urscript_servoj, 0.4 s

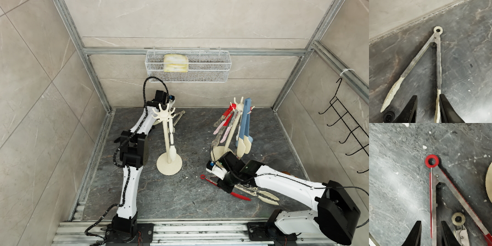R joints 44 78 45 -38 -5 -11, 193 -101 66, 18 28 -94, 83 -56 -1, 27. L joints -12 139 127 -47 8 13, 583 160 98, 49 -24 -84, -45 -89 0, 30. Camera -115 85 886, 64 -2 -77, -1 -100 1
servoj([0.7684, 1.3598, 0.7802, -0.6600, -0.0828, -0.1962]) # right
rq_move(183) # right
servoj([-0.2012, 2.4223, 2.2228, -0.8179, 0.1354, 0.2268]) # left
rq_move(174) # left

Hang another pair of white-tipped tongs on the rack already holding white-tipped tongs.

servoj([0.7726, 1.3684, 0.8017, -0.6742, -0.0780, -0.2103]) # right
rq_move(180) # right
servoj([-0.2374, 2.6530, 2.5183, -0.8824, 0.1977, 0.3050]) # left
